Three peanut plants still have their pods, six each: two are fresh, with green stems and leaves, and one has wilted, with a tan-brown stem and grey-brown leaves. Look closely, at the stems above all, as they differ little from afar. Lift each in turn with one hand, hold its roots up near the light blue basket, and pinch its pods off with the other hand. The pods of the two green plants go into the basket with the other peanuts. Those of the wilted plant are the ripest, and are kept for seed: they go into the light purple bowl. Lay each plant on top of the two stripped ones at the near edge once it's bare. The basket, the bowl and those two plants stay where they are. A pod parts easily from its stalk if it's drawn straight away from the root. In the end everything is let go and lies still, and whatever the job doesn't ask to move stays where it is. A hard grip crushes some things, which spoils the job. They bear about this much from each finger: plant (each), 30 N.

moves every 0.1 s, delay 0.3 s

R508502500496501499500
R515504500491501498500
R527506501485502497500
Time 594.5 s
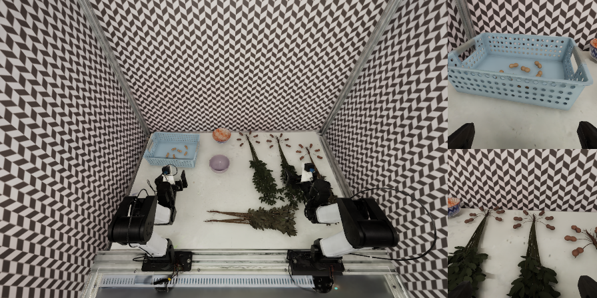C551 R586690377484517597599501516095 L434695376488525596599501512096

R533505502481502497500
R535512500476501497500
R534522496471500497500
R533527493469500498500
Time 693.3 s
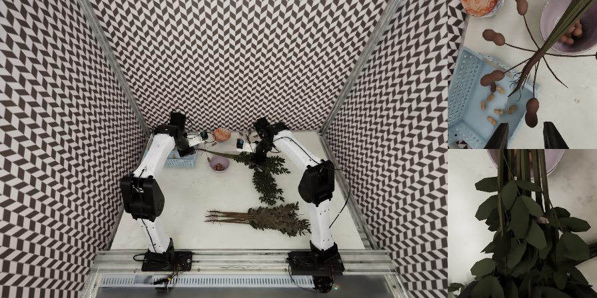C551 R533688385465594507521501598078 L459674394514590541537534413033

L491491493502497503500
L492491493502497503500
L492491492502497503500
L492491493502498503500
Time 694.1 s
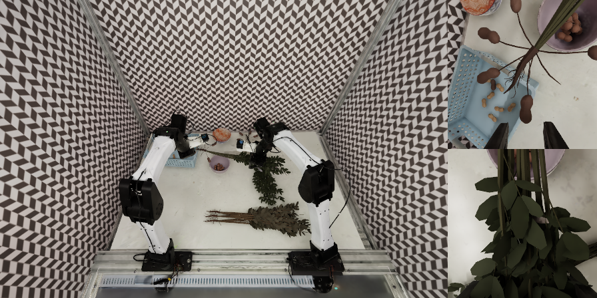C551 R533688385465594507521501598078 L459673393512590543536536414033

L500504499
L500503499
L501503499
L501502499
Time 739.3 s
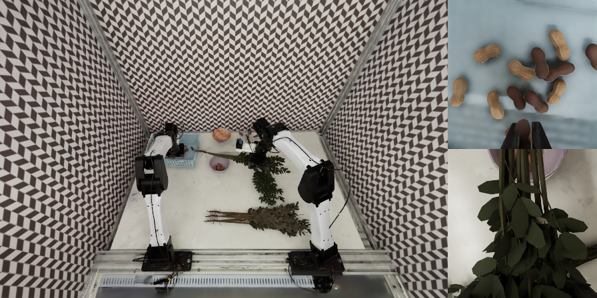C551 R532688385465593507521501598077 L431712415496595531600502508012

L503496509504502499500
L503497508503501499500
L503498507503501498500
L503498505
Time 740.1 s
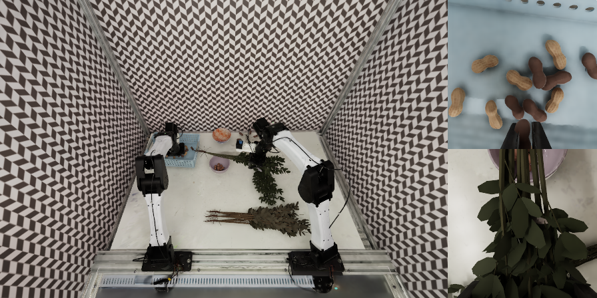C551 R532688385465593507520501598077 L431712417497594534600501506012

hold
R502498489500499499500 L499501499499500501515
R504498478500498498500 L500501499499500501515
R507495466500498496500 L500501499499500501510
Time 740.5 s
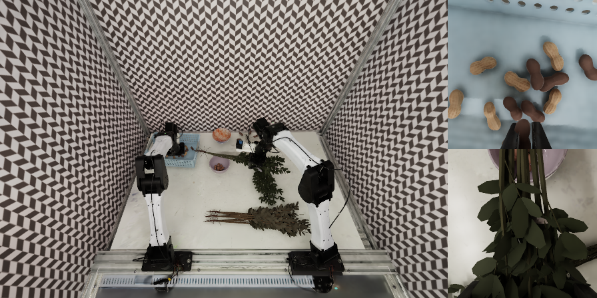C551 R532688385465593507520501598077 L432712418498594534600500506012

R507489462502497496500
R504487466504497497500
R504490466503497497500 L502492497500502500500
R506494465503498497500 L503484495501504500500
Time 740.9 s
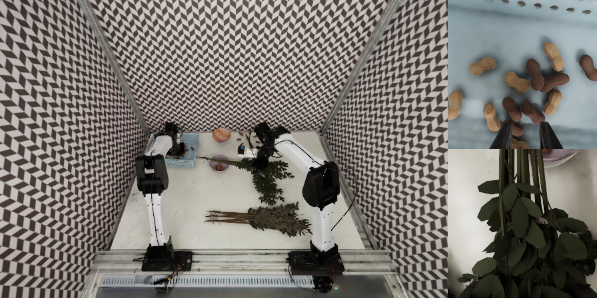C551 R535689377469595502520504598077 L432712418498594534600500506026

R508497462502498496500 L504477493502505500500
R505497473502499497500 L504476494503504500500
R504496475502499497500 L508466486505506500500
R505498472501500496500 L513457478507508499500
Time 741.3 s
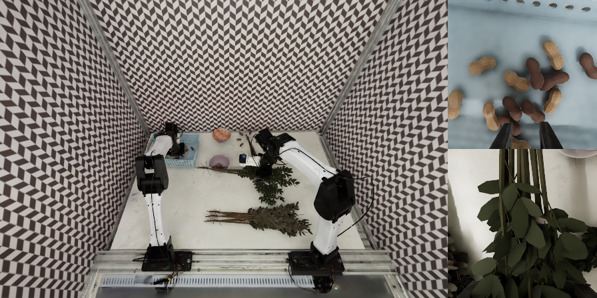C551 R537687363472596502515502599077 L432712417498594533600501504026

R508501462500499495500 L516451472508509499500
R506499470500500496500 L513456483509508499500
R507498471500500496500 L516459483509508499500
R508501469500500496500 L520466477508509499500
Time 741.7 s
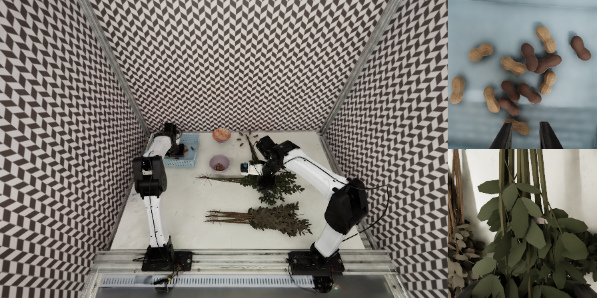C551 R539686353475597502511501599077 L433708412499594533600501499026

R510504460500500494500 L524468467507510499500
R507502470500500496500 L520469476507509498500
R507503472500501496500 L519465479509509498500
R509507470500501495500 L519467476509509498500
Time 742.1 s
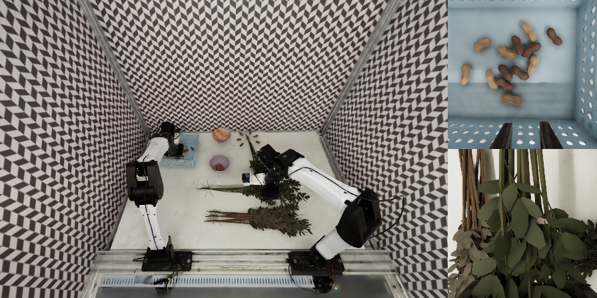C551 R541686342479598501508500600077 L436699405502593538600501493026

R511512462499501494500 L523469465507510498500
R507508472500501495500 L520473474506508498500
R505513484500502497500 L520471475507508498500
R504521492500503497500 L520474471506508498500
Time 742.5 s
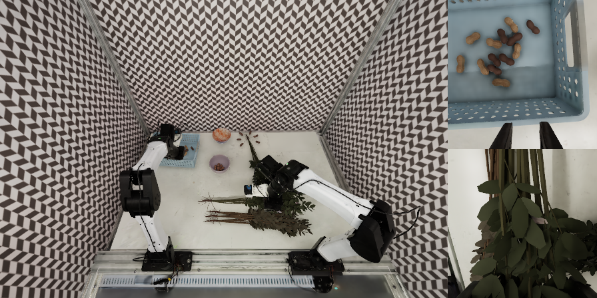C551 R543687330482598501505500600077 L440692398506591542599501485026

R504530490500503497500 L523475461506510498500
R501521495501503498500 L520477471506508498500
R497515500502502500500 L521477470506508497500
R495513505503502501500 L522480468505509497500
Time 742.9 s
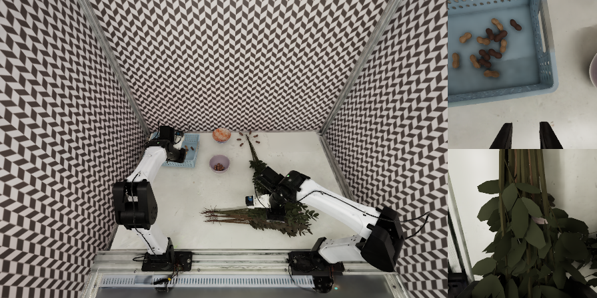C551 R546692322486599499503501600077 L445685390509588546598501478026

R497516505502502501500 L525482461504510497500
R499513503 L526479462505510497506
R498507504 L524479464505509497506
R497502504502502500518 L517488474503506498500
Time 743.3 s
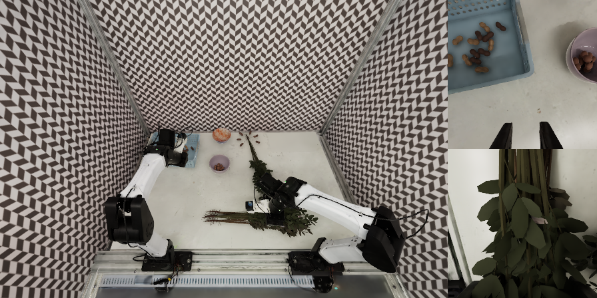C551 R546698321487599500503501600077 L451678382514586549596501471026

R498502503501502499518 L510496483501504498500
R500502502500502499511 L505501490
R500502501 L504502491
R500502501 L504501492
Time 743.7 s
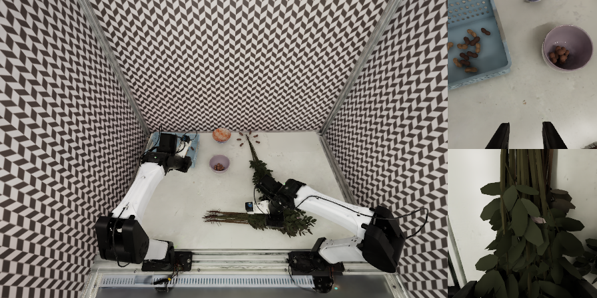C551 R546700321486599501504500600088 L457672374519583553593501464031

R500502501 L503501492
R500490501 L503499494
R500477500 L503496496
R500466502500504501500 L502496498
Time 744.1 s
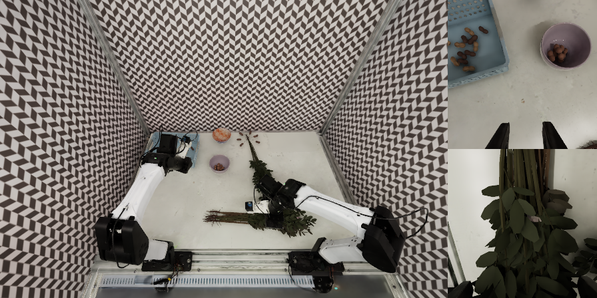C551 R546700321486599501505499600094 L457673373520583552593501463031

R500460504500508503500
R503463511500515505500
R504464517499520507500
R504473528500523509500
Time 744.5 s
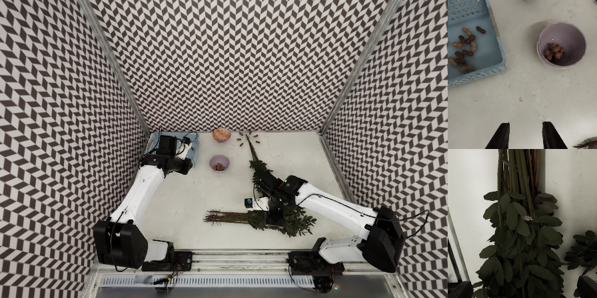C551 R544694323485599503507498600094 L458672372521583552593500463031

R502481535500524510500
R500491539501523510500
R497496544502522511500
R494498535502516509500
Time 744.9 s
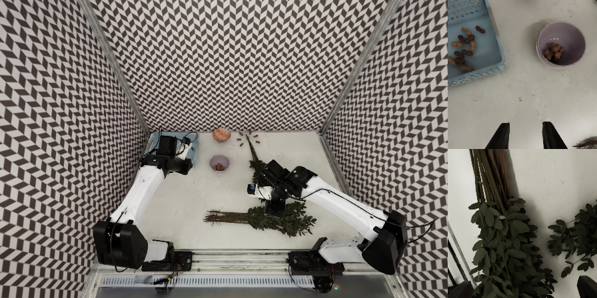C551 R546684330480598509526497596094 L458672372521583552593500462031

R492498538504516510500
R491498543505517510500
R492498541505515510500
R493500545506516510500
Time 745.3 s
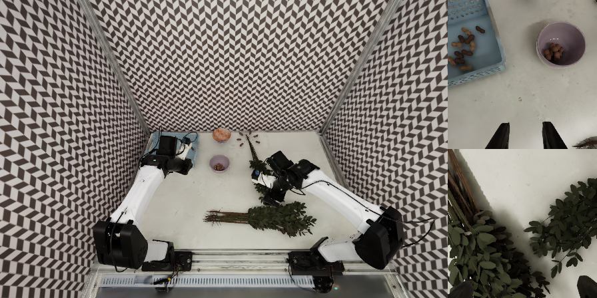C551 R547685341477596514547499588094 L458672372521583552593500462031

R493500547507517510500
R493499543507515509500
R494500547508516509500
R494500550509517508500
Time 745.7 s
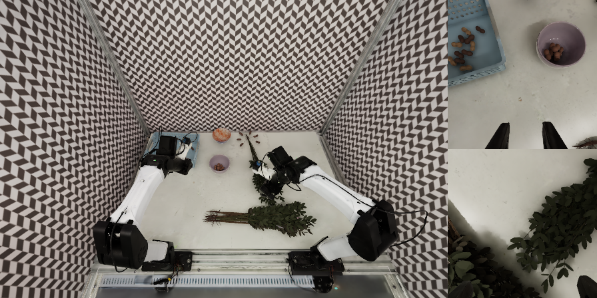C551 R547687351474594521561499579094 L458672372521583552593500462031

R495499548509517507500
R497500551510518507500
R498499554511519507500
R499498551511517506500
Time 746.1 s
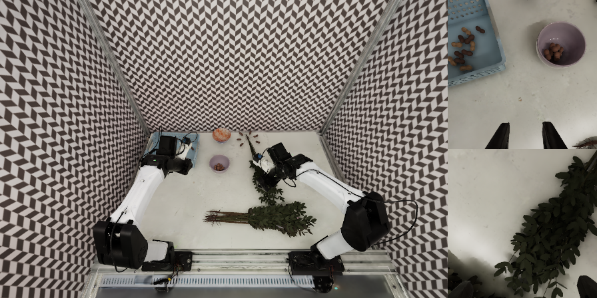C551 R546690362473592529573500568094 L458672372521583552593500462031

R499498554512518506500
R499499555512519506500
R499498552511518505500
R500498550511517504500
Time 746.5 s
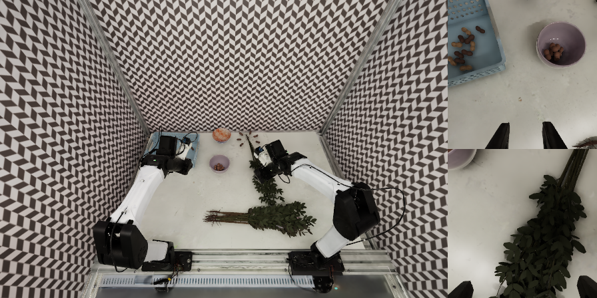C551 R546693374475589538583500555094 L458672372521583552593500462031

R501496545511516504500
R501495542511515504500
R502495538510513503500
R502494532509510503500
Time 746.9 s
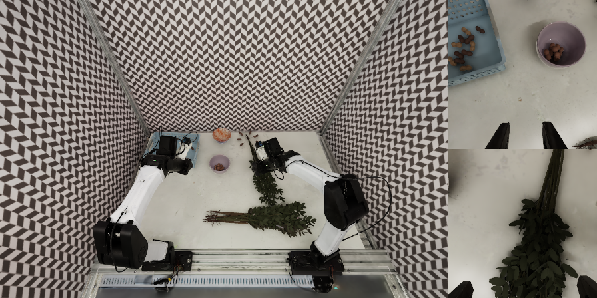C551 R545696385479586547591499541094 L458672372521583552593500462031

R502494529508509502500
R503494526507508502500
R502494525507507502500
R502495523506506501500
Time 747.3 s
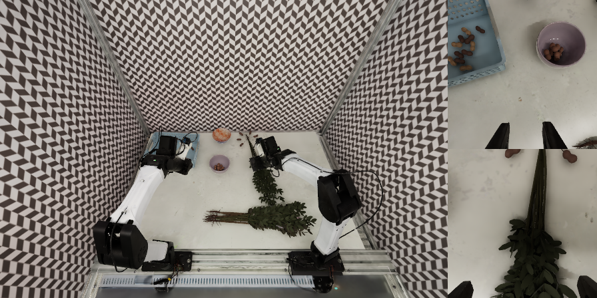C551 R545698392483583553595499531094 L458672372521583552593500462031

R502496522506506501500
R502496522506506501500
R502495519506505501500
R502494517505504501500
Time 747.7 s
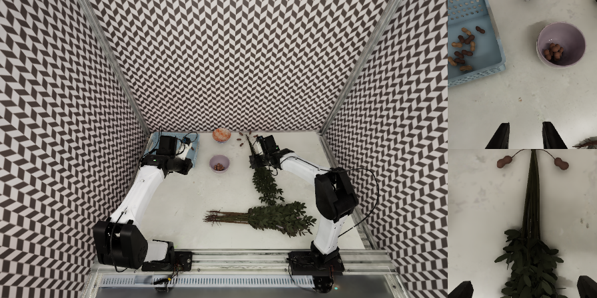C551 R545698396486582556596499526094 L458672372521583552593500462031

R502493515505503501500
R501493514505502501500
R502495512504502501500
R502495512504502500500
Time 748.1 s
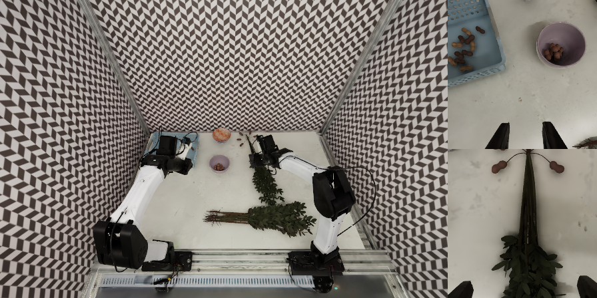C551 R545699398487581558597499523094 L458672372521583552593500462031

R502496510503501500500
R501496507
R500498504
hold
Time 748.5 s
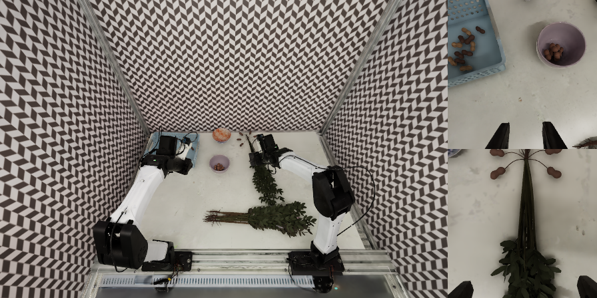C551 R546698400488579559598499522094 L458672372521583552593500462031

hold
hold
hold
hold
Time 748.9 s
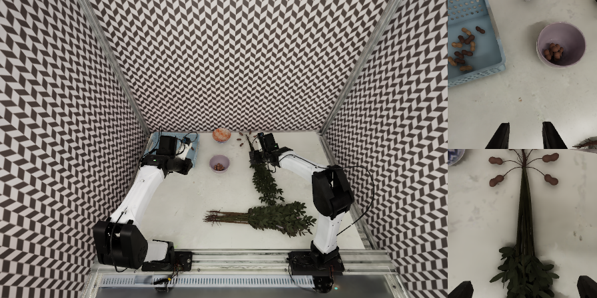C551 R546697402488578561598499521094 L458672372521583552593500462031

R500505499495500499500
R501511499490500498500
R501519497485500497500
R503526492480500496500
R504534486477499495500
R504538482476499496500
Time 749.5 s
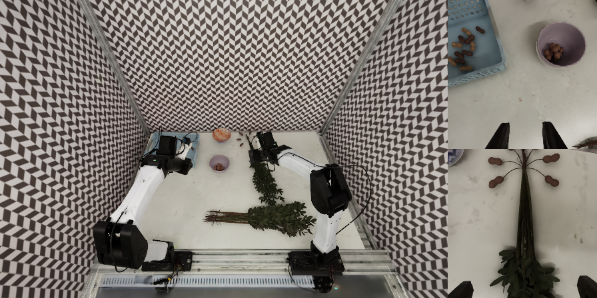C551 R545697404489580559598498521094 L458672372521583552593500462031

R505539478480499497500
R505538476484499498500
R504532477489499499500
R503530479492500499500
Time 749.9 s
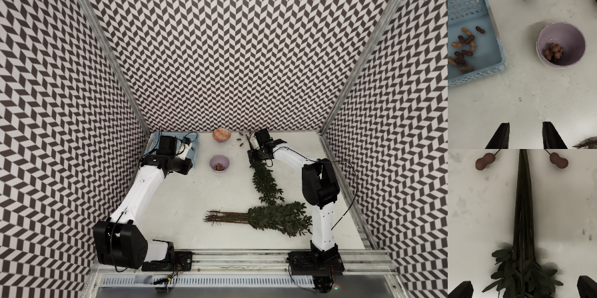C551 R546705405492589545598497521094 L458672372521583552593500462031

R503528479494500500500
R502523481495500500500
R501519479496500501500
R501513479
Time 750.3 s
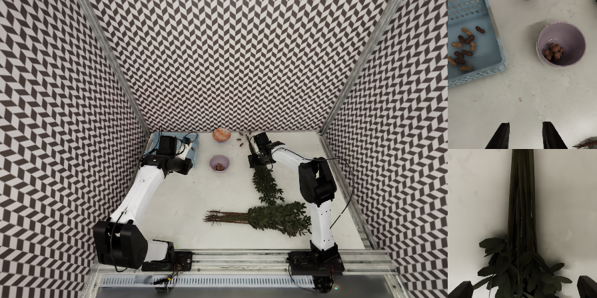C551 R547713400494592538598497522094 L458672372521583552593500462031

R501510476
R501504476
R502504476
R503505475496499500500
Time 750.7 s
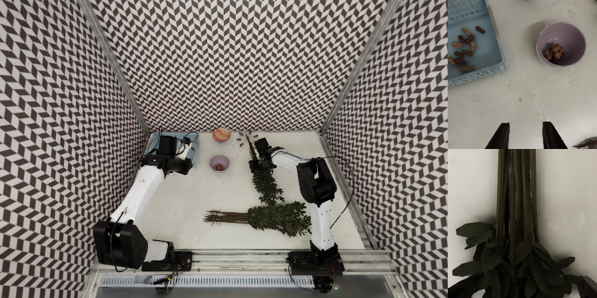C551 R549719397495593536598497522094 L458672372521583552593500462031

R503506474496499499500
R503506472495499499500
R503507472494499499500
R503508473494499499500
